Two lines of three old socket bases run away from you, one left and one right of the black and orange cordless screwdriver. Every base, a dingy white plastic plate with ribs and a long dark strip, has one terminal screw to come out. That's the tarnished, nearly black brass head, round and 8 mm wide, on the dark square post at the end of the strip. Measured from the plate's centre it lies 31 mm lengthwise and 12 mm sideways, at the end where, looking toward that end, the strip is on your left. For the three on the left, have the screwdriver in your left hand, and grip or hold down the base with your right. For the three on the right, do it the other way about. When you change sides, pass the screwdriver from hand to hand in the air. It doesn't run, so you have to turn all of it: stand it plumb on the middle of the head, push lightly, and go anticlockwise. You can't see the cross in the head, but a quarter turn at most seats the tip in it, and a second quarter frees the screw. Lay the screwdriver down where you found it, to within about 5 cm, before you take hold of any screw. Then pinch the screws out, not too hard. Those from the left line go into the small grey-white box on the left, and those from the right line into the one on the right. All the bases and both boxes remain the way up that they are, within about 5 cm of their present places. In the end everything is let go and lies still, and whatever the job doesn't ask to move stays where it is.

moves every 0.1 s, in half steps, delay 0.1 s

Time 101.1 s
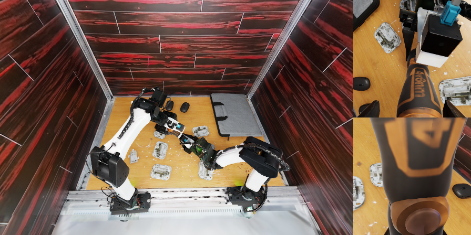C553 R507693361438527574561457567040 L495657354551585512456537418063

R498496496492492506490 L464458479478498490500
R498496496487486510490 L478476484468496481500
R499500492481482513490 L490494493458494475500
R500508491476480515490 L505514498450494472500
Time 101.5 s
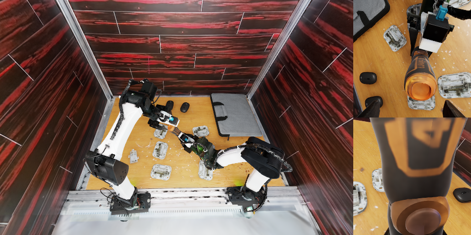C553 R507690361434525571560461569040 L490648353559581508462536415063

R501516487472476515490 L512516501449494468500
R500522480469474514490 L514510502449492464500
R500524476468472512490 L514502502451490463500
R500526471466472513490 L515500504450488461500
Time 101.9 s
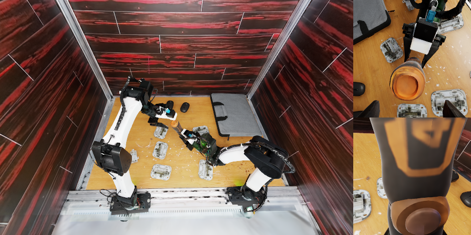C553 R507688362427524564558472577040 L492649356571571495469524408063

R500530471466470513490 L516498506450488461500
R502532471465470511490 L515498509449488459500
R502532471465470511490 L516498511449486459500
R502530469466470513490 L515502509449486459500
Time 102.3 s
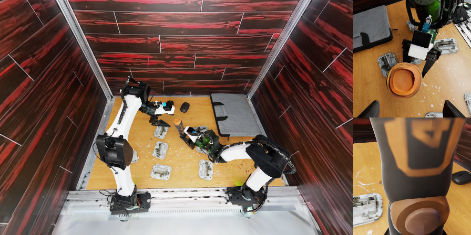C553 R507687361419523554552486584040 L494649358583554487477512403063

R501530467466470513490 L515506509450484461500
R501530467464468514490 L515528504448480462500
R501530467463466516490 L515546504451476463500
R502534469462464517490 L515562500459470466500
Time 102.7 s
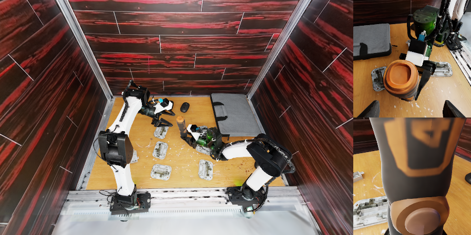C553 R507686360411520542543500590040 L496654358592535483486490401063

R499536468461462515490 L515550500472464466500
R499532468462462517490 L517540504481462467500
R497524469463462516490 L519536513485462467500
R494518472471468513490 L518532516487468471500
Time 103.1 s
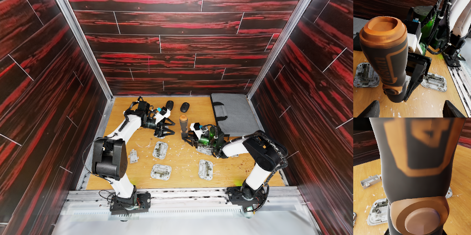C553 R508688357405516527530517594040 L497663355597523495501477403063

R496514476474472511490 L515542509483470472500
R497516477476474510490 L514534502487470475500
R498522481477476508490 L516520502492472477500
R501528482478480505490 L512508503497474479500
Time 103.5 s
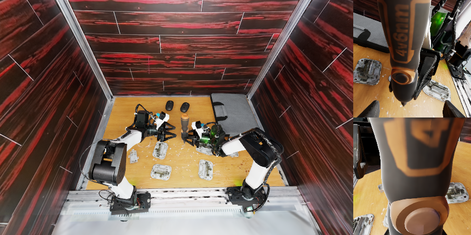C553 R507686356402509517519526595040 L499673354599515503509464407063

R502528484479482503490 L509498511504476483500
R502528486483484501490 L506494519505478487500
R501528488482486499490 L504504520502480490500
R502530490484486498490 L502518514497480493500
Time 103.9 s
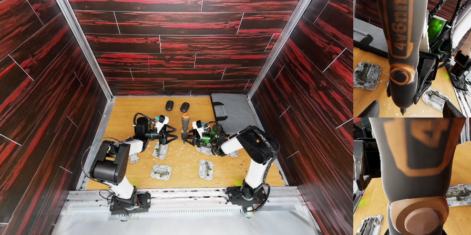C553 R507685355401505512513531594040 L500673353599507510512464408063

R502534490482488499490 L500524511493482494500
R502536490481488497490 L501526508493482494500
R503538492482490495490 L500520511496484495500
R503536492486492493490 L500516509497488497500
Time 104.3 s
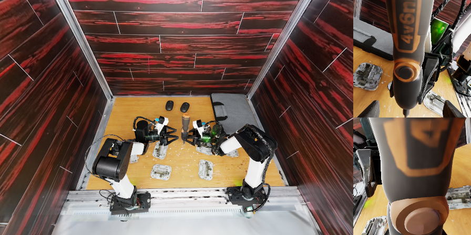C553 R506684354400503508508534594040 L501675353599505514515461409063

R504536494488494492490 L498512510499488498500
R504540494488496492490 L498512510498490501500
R505540496488496492490 L497516508498490501500
R503536497488496492490 L497516508496490502500
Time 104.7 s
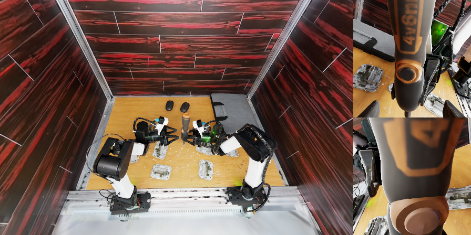C553 R507685353400503506507535594040 L501674354599504515516462409063

R503526497490498493490 L498516505496492502500
R501516497494498496490 L500512504
R501510497 L500506504
R501508497
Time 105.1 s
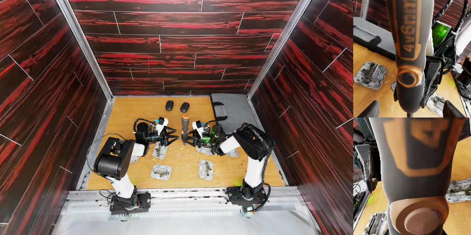C553 R507688353400505505507538592040 L501676355598505519520460410063

R500504500
R500502500
hold
hold
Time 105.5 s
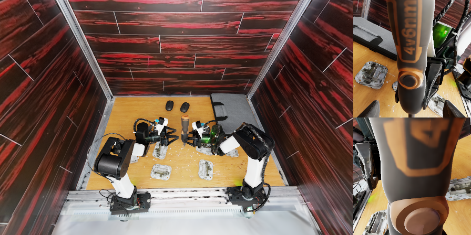C553 R507689353400506505507538592040 L501676355598505519520460410063

hold
L514500502
L528500505499500498500
L543500509
L547496517502498495500
L540488522505496496500
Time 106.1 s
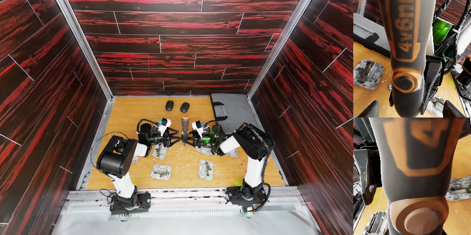C553 R507689353400506505507538592040 L507679354598506517518458411063

L532486523507494495500
L527484521507494495500
L524484520505496498500
L521486519505496498500
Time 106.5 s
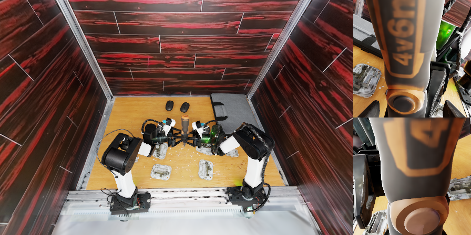C553 R507689353400506505507538592040 L511679355598504518518458411063

L519486518505496498500
L520492515
L519492513
L515488513
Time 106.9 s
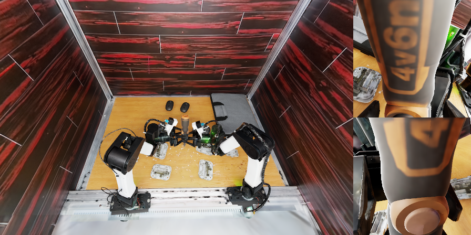C553 R507689353400506505507538592040 L514679356598504518518458411063

L507486512
L503488512
L502490510
L502490510
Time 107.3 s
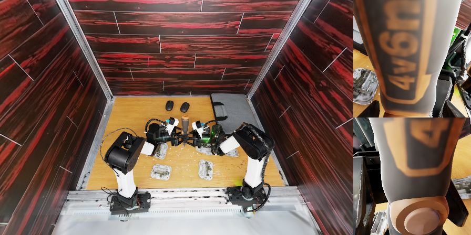C553 R507689353400506505507538592040 L515679356598504519519459411063

L502490510
L504490509
L502492505
L501496502
hold
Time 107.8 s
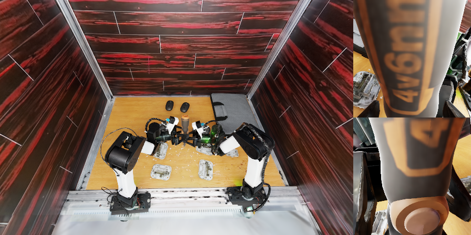C553 R507689353400506505507538592040 L515677357598503520519460410063

hold
L500500500500500500460
L500500500500500500460
L500500500500500500460
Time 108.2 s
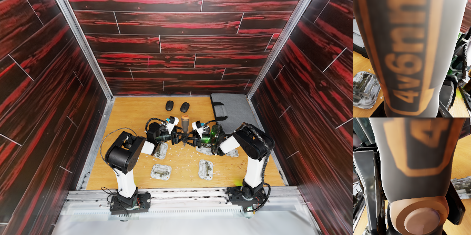C553 R507689353400506505507538592040 L515677357598503520519460410039

L502500499500500500461
L500500500500500500461
L500500500500500500461
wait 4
R500500500500500500526
R500500500500500500526
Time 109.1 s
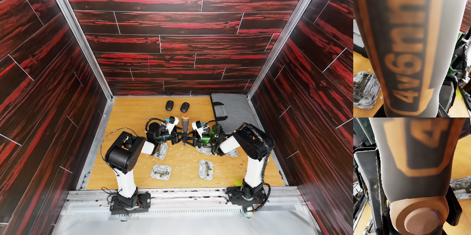C553 R507689353400506505507538592041 L515677357598503520519460410039

R500500500500500500523
R501512497491500495500 L501488497
R501514497489500496500 L501486497507502497490
R501514497489500496500 L501486497505502498490
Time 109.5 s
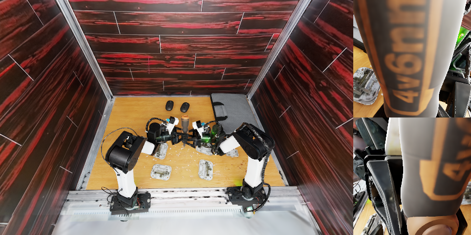C553 R507687353400504505506534594064 L515679358598505521521457412039

R514512498489502496500 L501486497508502499490
R527510497489502496500 L501488497508502499490
R545500498485504496500 L501488497509500500490
R557490495482506493500 L501488497511498504490
R561474495475506493500 L502490499512492508490
R563468494470508491500 L503490501516488511490
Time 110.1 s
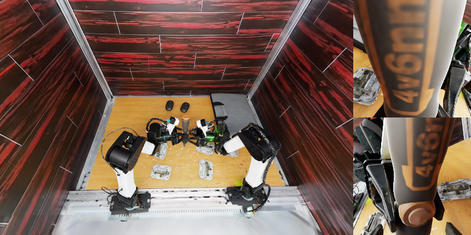C553 R515683356401504510511536592064 L516680358598506521521459411039

R552464499458512488512 L501486502520482515490
R541464499447516484512 L500488504524478520490
R530462504440518483506 L499490507526474524490
R525460513435522483500 L500496509527472525490
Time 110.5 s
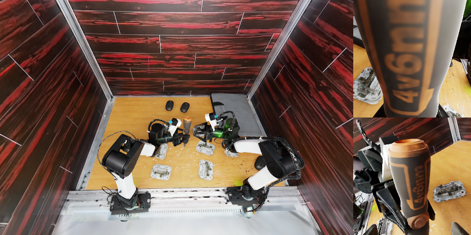C553 R522670357402508517519546587075 L517679357595512528531470410039

R524464520433526482500 L498500510526472528490
R527470521428530479500 L494502511526470528490
R528474518428530479500 L492500512526470528490
R529474516429532479500 L491494515527470527490
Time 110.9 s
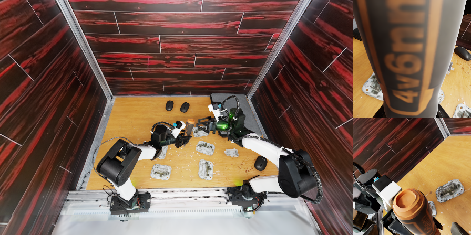C553 R525656361405518526531563571075 L519681356589522540543485411039

R530482509431530478500 L491490515527470525490
R529490500430530476500 L491488515528470523490
R529504492432528475500 L489486516527472521490
R528514485434528474500 L489484516526474519490
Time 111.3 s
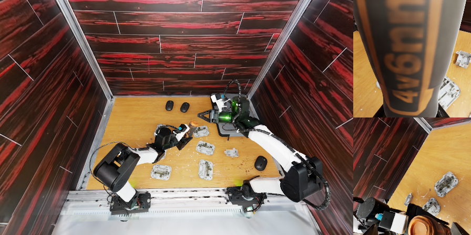C553 R528646364411532533545575549075 L520683356581529551553501415039

R526528480433526473500 L488480516524474516490
R524538476432524471500 L489474516524476514490
R521544473432524471500 L489472516524476514490
R519546468434522470500 L489468516524476514490
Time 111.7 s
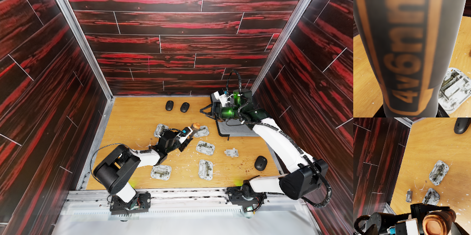C553 R531644364419549533557578524075 L520685356573533560559514420039

R519544463436522469500 L489466516525476511490
R521538464438522468500 L492464517525478511490
R522538462438522468500 L492462517526478508490
R522536462438522468500 L492462517526476508490
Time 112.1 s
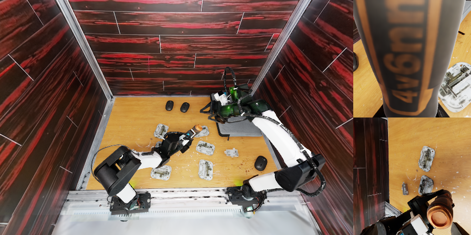C553 R533645361429565528567574499075 L521686355566536567561526425039

R523536459439522470500 L493462518526476508490
R523534457439522470500 L493462518526476508490
R522534460450516476500 L492462521519480503490
R520530461455514476500 L493464523518480501490
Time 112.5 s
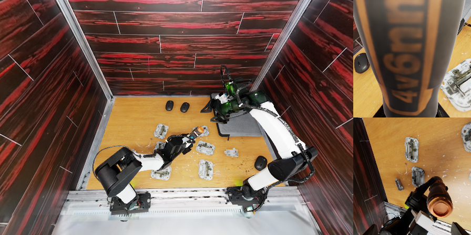C553 R535646359438576519573565477075 L521686355558535573563538432039

R518530461455512478500 L494464522518482501490
R514524468461512480500 L498464521517482499490
R514524468463510481500 L500466520516486497490
R513524470471506484500 L501466522513488494490
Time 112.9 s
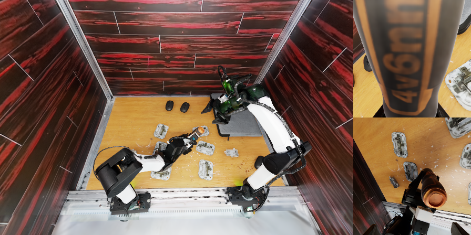C553 R536646357444582511575556465076 L521686355554535577563544436039

R510522474477504488500 L499464522512488493490
R507520477483502490500 L501462522511490491490
R505520481485500491500 L503462521510492489490
R504518483486500493500 L505464517509494490490
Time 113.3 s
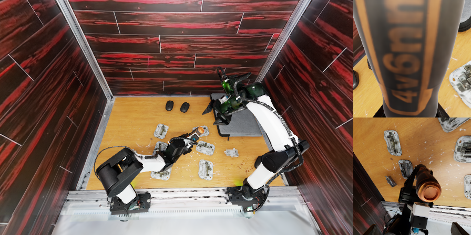C553 R537647355446584509576553461076 L520686356551534579564546439039

R504516483489500494500 L506470513507496490490
R503514488489500496500 L503482507504496494490
R502510490492500497500 L499494503
R502508495 L500504500
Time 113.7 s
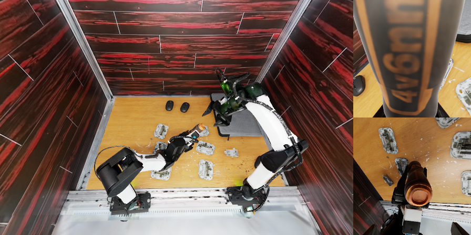C553 R538648354448585505577550459076 L521681358550528582568546442039

R499506498 L499506498
L501506497
L501504497
L501504497
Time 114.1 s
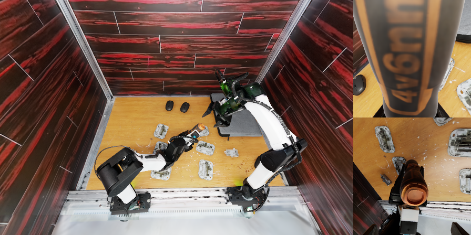C553 R538649353448586504577548458076 L521681358550529582568545442039

L501504497
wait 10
R492516501
R483532501498498501500
R470556502496496502500
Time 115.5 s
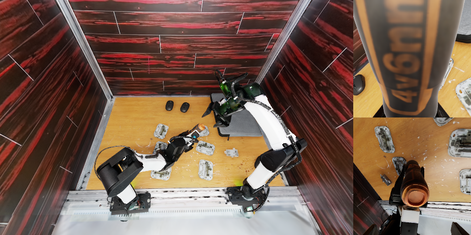C553 R537652353449586502578547458076 L521682358550529581568545442039

R463562505
R464550507502498505500
R465540509506500508500
R466528513509502509500
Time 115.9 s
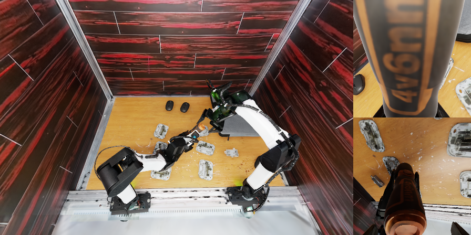C553 R532664353450587497579544458076 L521682358550529581568545442039

R469526509508502508500
R472516506508500508500
R477510508508500508500
R483508505507502506500
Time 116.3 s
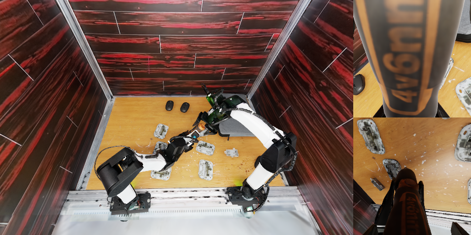C553 R527670353449586498578546459076 L521682358550529581568545442039

R486506504504502505500
R487506501
R488504503
R490508502
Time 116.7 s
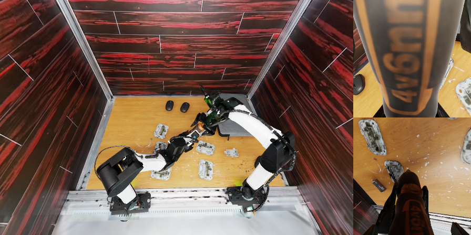C553 R525672354448585499578547459076 L521682358550529581568545442039

R490508502
R494506501
R496502502
hold
